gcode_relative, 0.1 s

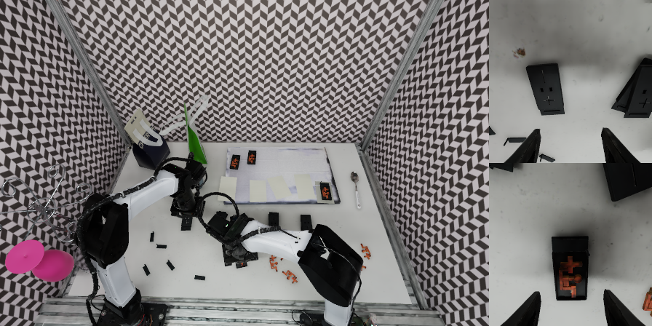R 186 -14 39, 12 2 -99, 25 -97 1, 59. L 310 173 68, -1 0 -100, -1 -100 0, 61. Camera -102 -61 881, 64 5 -77, 6 -100 -2

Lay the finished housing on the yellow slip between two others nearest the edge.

T1 G91 G1 X-0.2 Y0.2 Z-3.8 A0.0 B0.0 C0.0 S59.3
T2 G91 G1 X0.0 Y0.0 Z0.0 A0.0 B0.0 C0.0 S61.8
